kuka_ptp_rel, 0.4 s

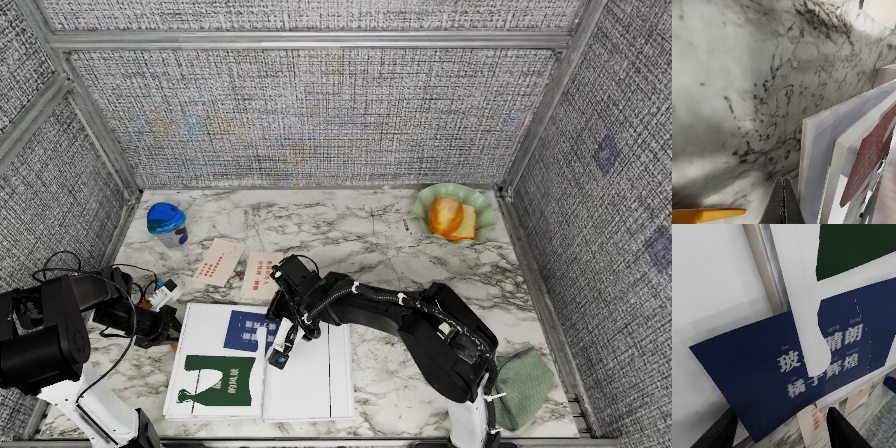R joints 50 110 74 -25 -12 -110, 268 70 65, 15 49 -86, 25 82 51, 64. L joints 22 104 54 -56 36 25, 250 295 30, 1 -64 -77, 3 -77 64, 0. Camera -124 -53 888, 64 0 -77, 0 -100 0

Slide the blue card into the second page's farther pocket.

R: PTP_REL {A1 -0.03, A2 -0.21, A3 -0.32, A4 0.17, A5 -0.10, A6 0.02}
R: GRIP(63.8)
